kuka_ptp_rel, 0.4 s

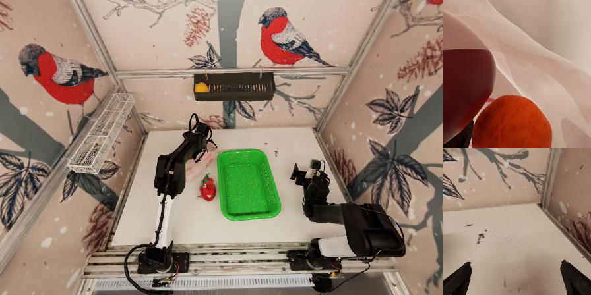R joints -2 82 14 59 11 1, 363 -347 125, 96 -23 -18, -23 -97 2, 94. L joints -16 137 116 -47 1 -49, 531 153 37, 35 -10 -93, 50 -83 27, 94. Camera -105 62 864, 64 0 -77, -2 -100 -1

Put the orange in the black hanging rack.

L: PTP_REL {A1 -0.04, A2 -0.21, A3 -0.04, A4 -0.13, A5 -0.02, A6 -0.04}
L: GRIP(94.4)
